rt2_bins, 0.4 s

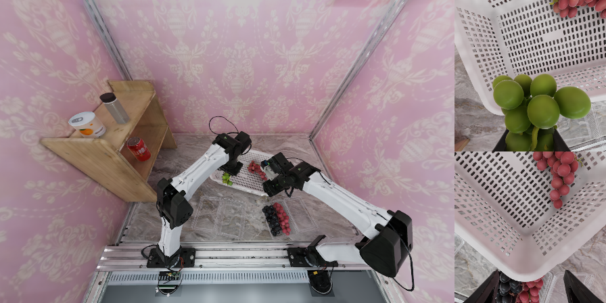R 264 -147 146, 28 10 -95, 48 -88 5, 70. L 325 54 194, 22 1 -97, -54 -83 -13, 34. Camera -53 66 798, 63 0 -77, 0 -100 0

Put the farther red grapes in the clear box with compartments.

0 157 131 128 124 133 140 49 94 130 137 117 128 148 176
